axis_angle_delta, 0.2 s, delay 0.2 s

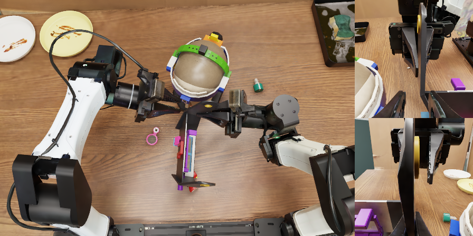R 282 -15 208, 10 99 5, 99 -11 2, 5. L 297 48 231, -13 -95 -28, -99 13 0, 23. Camera 36 34 888, 33 1 -94, -3 -100 -3

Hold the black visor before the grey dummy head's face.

right position: 0.2 0.0 -0.4; rotation: -0.01 0.79 -0.61 3.2; gripper: 0.0
left position: 0.0 0.0 0.0; gripper: 2.2
